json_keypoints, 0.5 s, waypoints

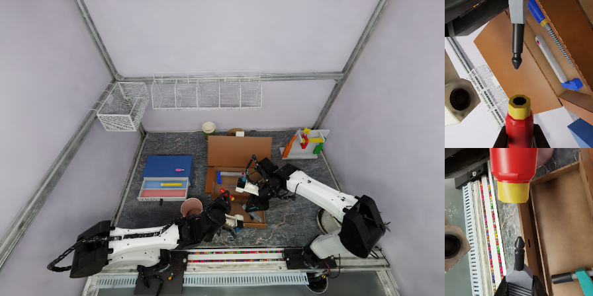R 166 -52 144, -28 60 -75, 86 -19 -47, 20. L 204 41 193, 88 -39 -28, -4 52 -85, 20. Camera -115 52 888, 63 0 -77, -1 -100 -1
{"right": {"points": [199.0, -124.9, 233.6, 148.6, -48.7, 153.3, 182.8, -56.2, 134.5]}, "left": {"points": [98.6, 88.6, 226.5, 202.9, 51.7, 175.9, 204.5, 31.1, 209.7]}}

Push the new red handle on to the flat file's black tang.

{"right": {"points": [198.7, -124.8, 233.7, 156.9, -50.5, 148.7, 174.1, -54.3, 139.3]}, "left": {"points": [96.2, 79.3, 218.8, 201.3, 34.9, 180.1, 200.8, 23.9, 196.7]}}
